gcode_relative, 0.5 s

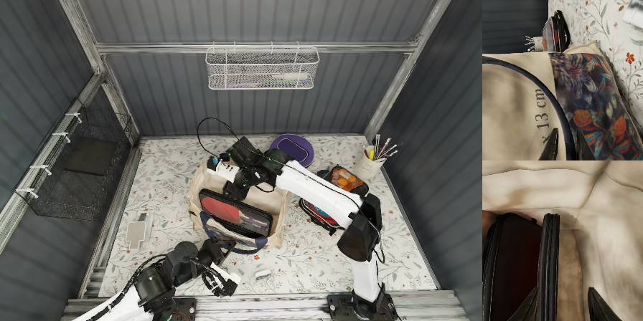R 317 98 214, 25 49 -83, 92 -38 5, 47. L 151 93 151, 54 -77 -36, -14 34 -93, 15. Camera -118 63 893, 63 -1 -78, -2 -100 -1

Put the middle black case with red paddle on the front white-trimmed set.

T1 G91 G1 X-14.7 Y19.1 Z-29.6 A-2.8 B1.8 C-5.4 S46.0
T2 G91 G1 X0.0 Y0.0 Z0.0 A0.0 B0.0 C0.0 S0.0
